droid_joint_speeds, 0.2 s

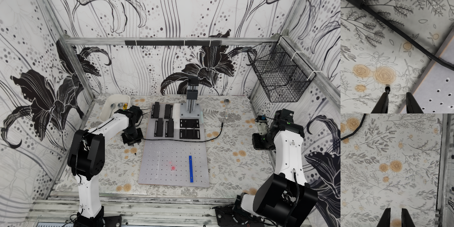R joints -32 74 66 -65 -8 -23, 242 -427 174, 34 -4 -94, -12 -99 0, 12. L joints -22 118 90 -61 1 -38, 366 159 57, 3 -1 -100, 28 -96 2, 24. Camera -128 -11 869, 65 -3 -76, -7 -100 -2

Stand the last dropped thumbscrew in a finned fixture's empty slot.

[0.00, 0.00, 0.00, 0.00, 0.00, 0.00, 0.87, 0.06, 0.13, 0.12, -0.20, 0.16, 0.03, 0.72]
